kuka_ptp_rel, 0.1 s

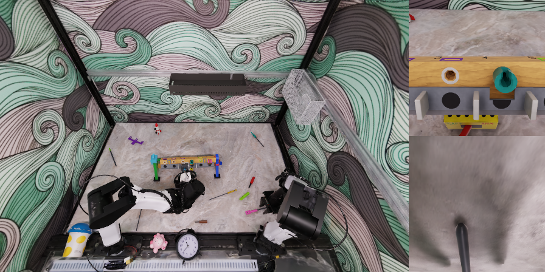R joints -30 87 38 -56 -14 44, 151 -345 19, -9 33 -94, -97 -25 1, 32. L joints -63 104 46 15 -60 -38, 300 26 107, 94 4 -33, 5 -100 0, 31. Camera -134 -53 896, 65 -1 -76, 0 -100 1

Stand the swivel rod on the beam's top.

R: PTP_REL {A1 -0.02, A2 -0.07, A3 0.00, A4 -0.07, A5 0.01, A6 -0.01}
R: GRIP(31.8)
L: GRIP(31.3)
